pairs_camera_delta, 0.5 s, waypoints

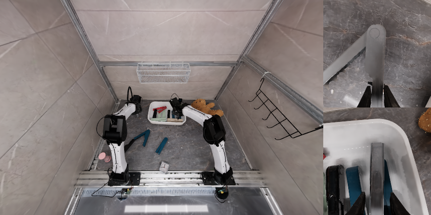R 157 44 899, 17 10 98, 97 17 -19, 36. L -241 39 906, -24 23 94, 89 -35 31, 16. Camera 801, 0 -64 -76

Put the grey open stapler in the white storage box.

R: position x=+2 y=+8 z=-78 rotation rx=+1.6 ry=-1.2 rz=+0.1 grip=+8 | L: position x=+73 y=-41 z=-57 rotation rx=+2.8 ry=+3.3 rz=+5.4 grip=-16
